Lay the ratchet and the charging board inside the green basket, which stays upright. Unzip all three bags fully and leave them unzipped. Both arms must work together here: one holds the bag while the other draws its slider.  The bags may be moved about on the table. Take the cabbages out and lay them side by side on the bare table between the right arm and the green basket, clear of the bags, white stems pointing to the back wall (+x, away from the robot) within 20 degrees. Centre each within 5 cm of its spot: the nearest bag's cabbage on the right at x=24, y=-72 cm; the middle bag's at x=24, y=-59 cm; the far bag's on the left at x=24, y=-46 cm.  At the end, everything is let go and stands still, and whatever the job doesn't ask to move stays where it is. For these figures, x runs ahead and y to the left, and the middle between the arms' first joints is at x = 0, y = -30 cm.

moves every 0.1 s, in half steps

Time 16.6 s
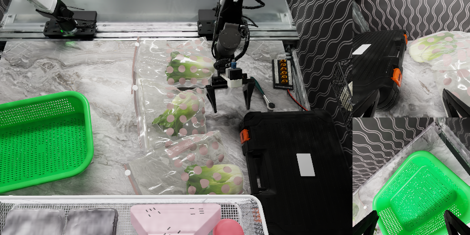C568 R368618297509578438423545545093 L542653318510531405401507492094

R524502518500496504500 L500482508510502500500
R548502534498490510500 L500462518518502500500
R568498550496488514500 L500440524524502500500
R558472534488488516500 L502448514520502500500
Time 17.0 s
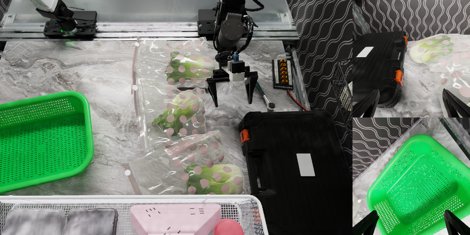C568 R375624303511582443421541545093 L541644320509534406401507493094

R554458530482486520500 L512482520530502500500
R550466530484486520500 L522512530542502500500
R562482542488486522500 L528506536544502500500
R550482530490488518500 L518488528530504502500
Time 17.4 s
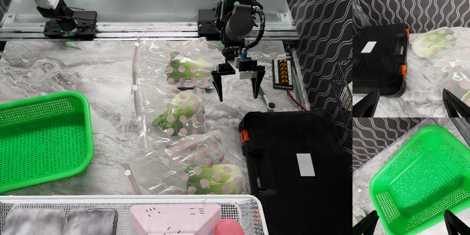C568 R385622310509580441415537537093 L545642323509548413400508494094

R548480532488488518500 L520490528528506502500
R548480532488488520500 L526504532534506500500
R562486544490486520500 L534504534536506500500
R548480532490488516500 L522494526526506500500
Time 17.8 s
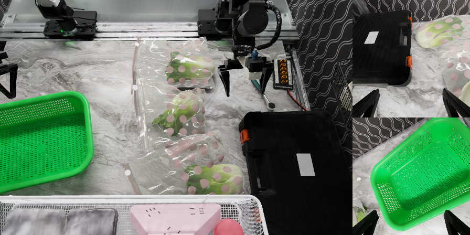C568 R394622316508580440411533531093 L550643326509559420400507495094

R544480532488490518500 L520494528526508500500
R546484534488490518500 L522496530528510500500
R562492546490488520500 L534492530530508500500
R546486534490492516500 L524492524524508500500
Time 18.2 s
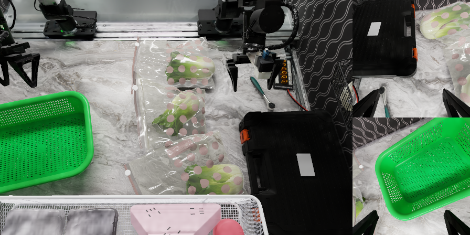C568 R405622323508579439406526521093 L556641330507570429400507497094

R540482532488494516500 L520500526528508500500
R542486534490494516500 L522506530532510502500
R558492544490492518500 L532502532534508502500
R544488534492494514500 L524498526526508502500
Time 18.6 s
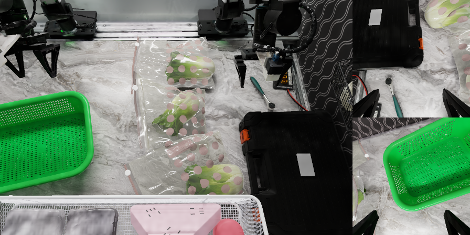C568 R413622329507578438403520514093 L560642333506578438400507499094

R538490536492498514500 L520500532528510502500
R540492538492498516500 L520504536532510502500
R554496552494494518500 L530502538536508502500
R536496540494496514500 L520500532528508502500
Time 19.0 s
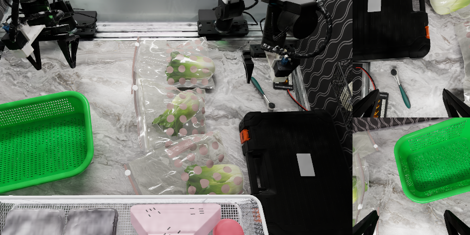C568 R425622336507576436401513505093 L566642337505587451400506501094

R530494540494500514500 L520500536528508502500
R534498542494500516500 L522500540532510502500
R552498552494496518500 L532496538534508502500
R534498540494498514500 L524496532528508502500
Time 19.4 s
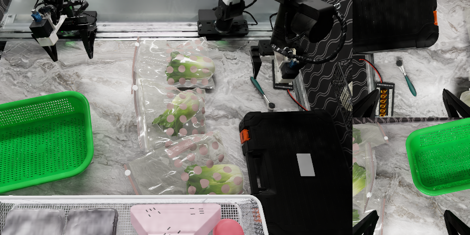C568 R434622342507576435400508499093 L570641340504592461400506504094

R526498538494502516500 L522500534528508502500
R530500538494500518500 L526502536530508502500
R548502548494496520500 L538500532532506502500
R534500534494498516500 L530498528524504500500
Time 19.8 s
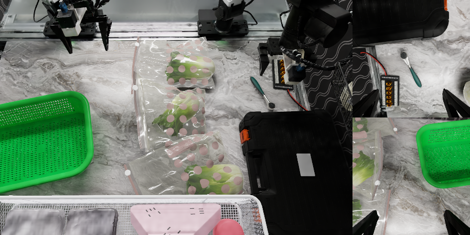C568 R442623350505575434400501492093 L575642343502596473400504506094

R532490530492500516500 L532506532526504500500
R538482532490500514500 L534512536528506500500
R554480540488496516500 L548518536532504500500
R538486530490498512500 L538514530526504500500
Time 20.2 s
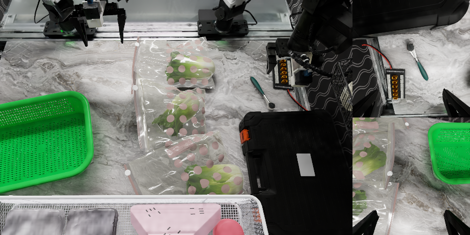C568 R453625358504575434401493485093 L583644346502599485400503507094

R532488528490500514500 L536524536526506500500
R536484532490500516500 L538534540528506500500
R550482540490496516500 L546544544530504502500
R538486532490498514500 L538536536526504502500
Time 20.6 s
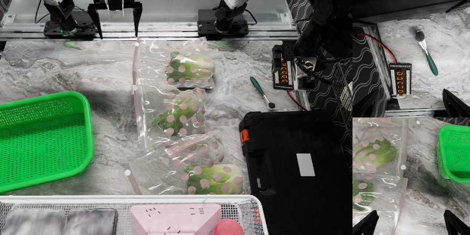C568 R462625363503574433403487481093 L588650349502600495400502508094

R522488524490500514500 L532530532522504502500
R516484518490500512500 L526520526520506500500
R520482516490498512500 L524520526518504500500
R518484514490498510500 L522518526518504502500
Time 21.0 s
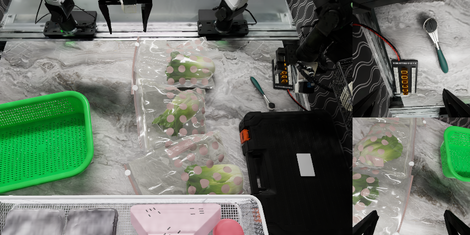C568 R468625369502573432404482477093 L593656353502600504400501510094

R512486510490500510500 L518514524516502502500
R508486508492500508500 L514512520514502502500
R506484506492500508500 L512508518512502502500
R506484506492500508500 L510506518510502502500
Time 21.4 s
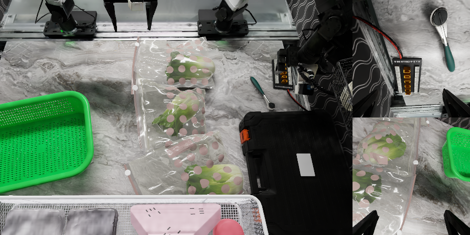C568 R471626371501573432405480476093 L596658354501600508401500510094

R506484506490500508500 L512506518510502502500
R506486506490500508500 L512508516510500502500
R502486502492500506500 L508506514510500502500
R498484498492502506500 L506502510508500502500
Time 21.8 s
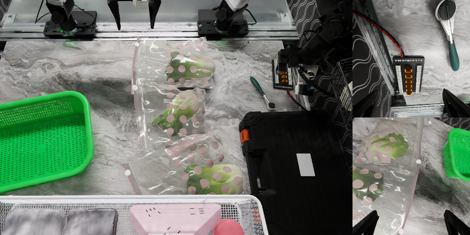C568 R473626372501573431406478475093 L597660356501599511401500510094

R494482496492502504500 L504498508506502502500
R494484496492502504500 L504496508
R492486496492502504500 L502496508
R492486496492500504500 L502496508
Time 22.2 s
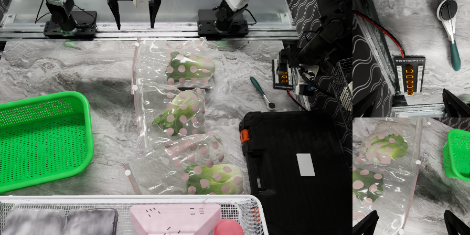C568 R473625372500572431406478476093 L598660355501599511401500511094

R494486496494500504500 L500496510
R496490498 L496498510
R498492498 L494500510
L496500506
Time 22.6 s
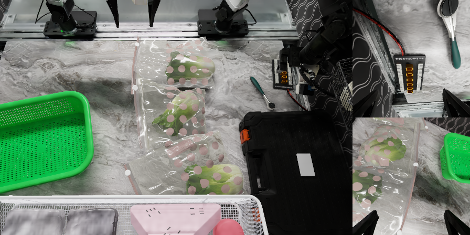C568 R472623372500570429406476477093 L597660356500599513401499511094

hold
hold
hold
hold
L508530496498500498500
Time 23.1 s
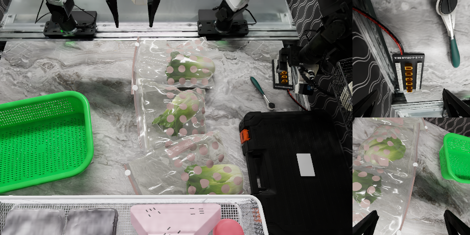C568 R472623372499570429406476477093 L597659357500599514401498511094

L512552494496500496500
L516564494494500496500
L512566498
L512556496496500496500
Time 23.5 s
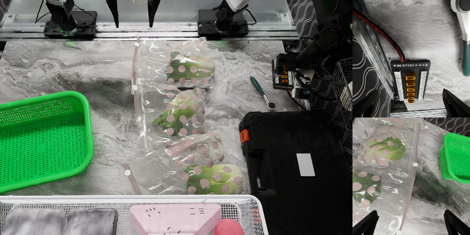C568 R472623372499570429406476477093 L598668357500599513401498511094

L510548494496500496500
L506540496
L502534500
L500530502
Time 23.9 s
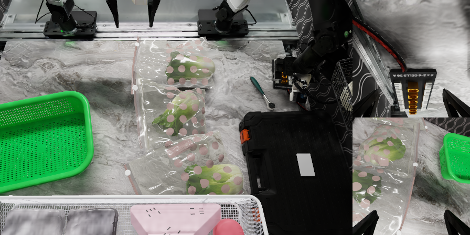C568 R472623372499570429406476477093 L599672357501599513401499511094

L500528504
L498528506500500500500
L498528506
L496528506
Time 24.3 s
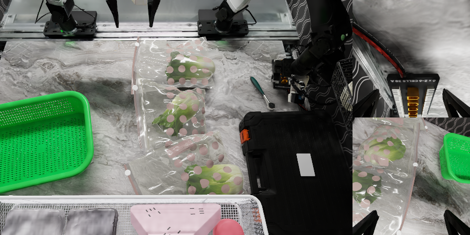C568 R472623372499570429406476477093 L599675357501599513401499511094

L496524506
L498518506
L498512504
L498510504
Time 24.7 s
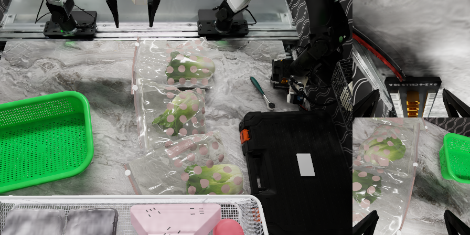C568 R472623372499570429406476477093 L599677357501599513401499511094

L496510504
L496510504
L498508504
L500504502
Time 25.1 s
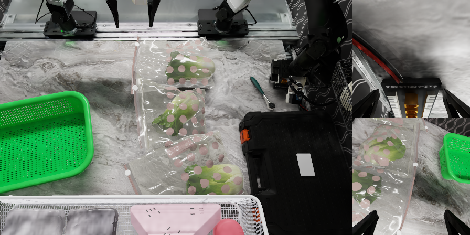C568 R472623372499570429406476477093 L599678358501599513401499511094

hold
hold
hold
hold
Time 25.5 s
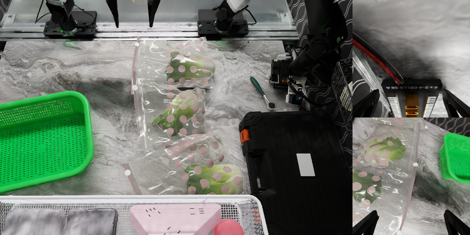C568 R472623372499570429406476477093 L599678358501599512401500511094

L500500500502500502460
L498500500502500502460
L500500500502500502460
L500498500502500500460
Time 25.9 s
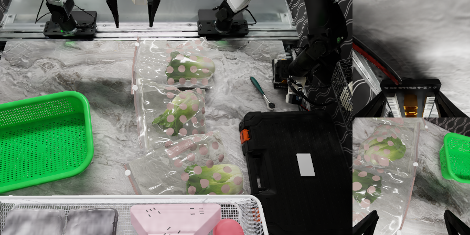C568 R472624372499571429406476477093 L599678358501599513401500511070

L500498500502500500460
L500498500500500500460
R502502500 L498480500
R504502500 L498464500
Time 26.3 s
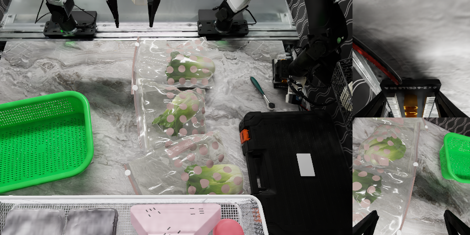C568 R472624372499571429406475477093 L599678358500599513401499511070

R502502502 L494434502500498502490
L490410502
L484392506498496502490
L484404508
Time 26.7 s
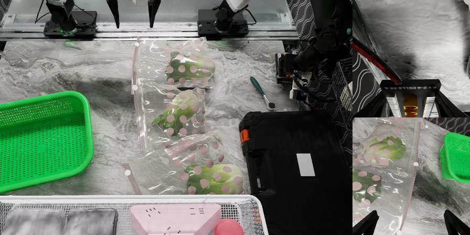C568 R472624372499571429406475477093 L598668358499599515401498511070

L478404510498494502490
L472404512498490504490
L468394512498488504490
L472406508496490502490
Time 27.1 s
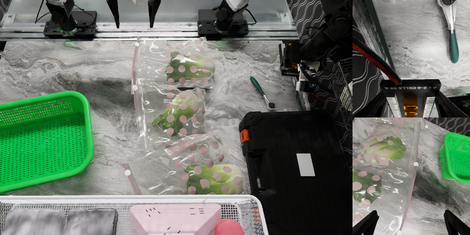C568 R472624372499571429406475477093 L597657359498599516400496508070

L462408502492486502490
L448412498492484502490
L438404492488480502490
L450422492488484500490
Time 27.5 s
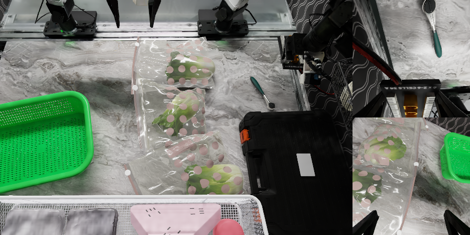C568 R473624372499571429406475476093 L592646358497599514400496502070

L438434492488484500490
L424446492488484502490
L410448484488484504490
L402454486486482504490
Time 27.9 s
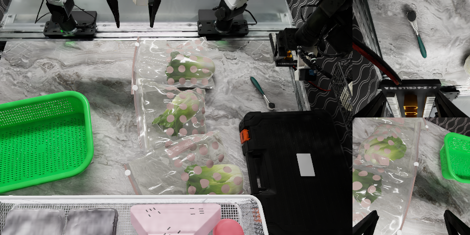C568 R473624372499571429406475476093 L582640356496599511400496498070

L400462490488480506490
L398472492488480506490
L422480500492482506490
L424484500492482506490
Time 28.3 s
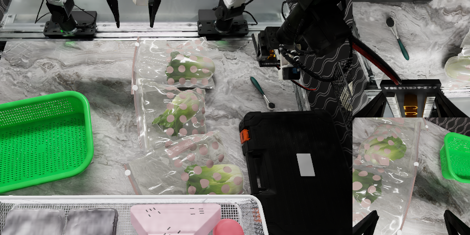C568 R473624372499571429406475476093 L569637353494600507400494494070

L420484498492482506490
L406482496492484506490
L424482496490488506490
L426482496490486506490
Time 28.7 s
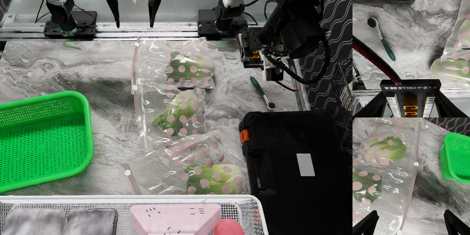C568 R473624372499571429406475476093 L557636352492599507401493492070

L422482498490484506490
L408482494490484506490
L426484496488486508490
L428484494488484508490
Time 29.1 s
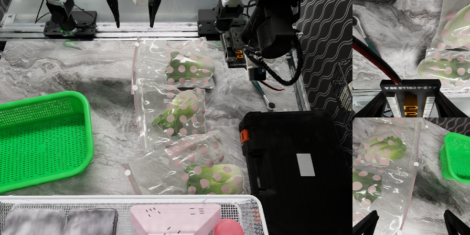C568 R473624372499571429406475476093 L545635351490599506401491488070

L426482492488484508490
L408482488488486508490
L426480490488488508490
L428478486486486508490
